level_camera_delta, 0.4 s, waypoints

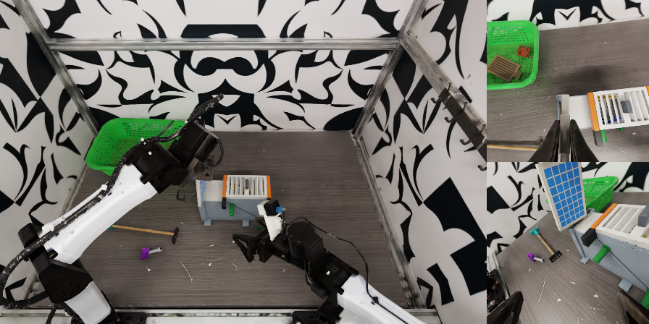R 20 693 312, -77 32 55, 64 36 68, 89. L -111 590 458, 6 73 68, 99 3 -12, 9. Camera 884, 1 79 62, 100 -1 0

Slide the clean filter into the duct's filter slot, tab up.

R500499500500500500501 L482493508515489497491
